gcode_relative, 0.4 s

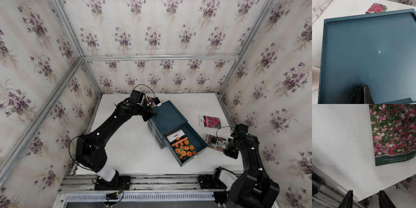R 147 -396 89, 9 -14 -99, 86 -49 14, 33. L 341 52 233, 27 -69 -67, -93 -36 -1, 0. Camera -133 49 889, 65 0 -76, -1 -100 0

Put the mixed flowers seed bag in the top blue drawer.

T1 G91 G1 X-6.0 Y-3.2 Z-8.6 A0.6 B0.7 C0.5 S33.5
T2 G91 G1 X0.0 Y0.0 Z0.0 A0.0 B0.3 C-0.1 S0.0
